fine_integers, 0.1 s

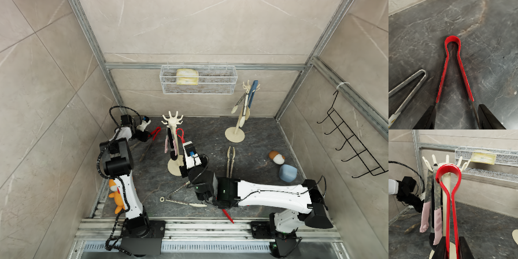R 221 99 351, 93 35 -11, 36 -93 7, 15. L 522 379 67, 54 -33 -78, -50 -87 2, 49. Camera -114 72 885, 64 0 -77, 1 -100 1
22086,9943,35146,-21541,-4753,-19554,1486,52169,37874,6700,27005,-7090,9525,4868

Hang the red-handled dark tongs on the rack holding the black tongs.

22013,10461,37914,-20651,-4379,-19406,0,52164,37874,6702,26994,-7094,9520,4984
